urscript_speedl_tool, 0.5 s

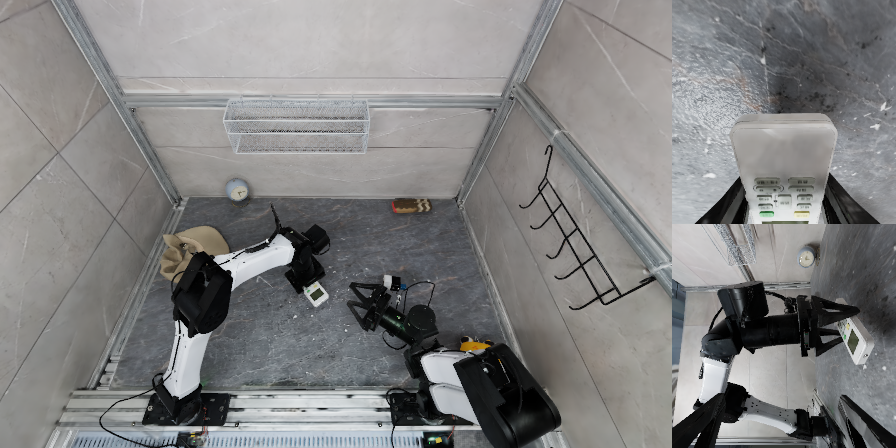R 52 727 359, -83 -1 56, -3 100 -3, 93. L -79 842 455, 8 100 5, 79 -9 61, 53. Camera 893, 1 77 64, 100 -1 0

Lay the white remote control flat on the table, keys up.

speedl(in_tool([0.000, -0.001, 0.000, 0.00, 0.00, 0.00]), a=5) # right
rq_move(5) # right
speedl(in_tool([0.001, 0.002, 0.020, -0.01, 0.00, 0.00]), a=5) # left
rq_move(142) # left
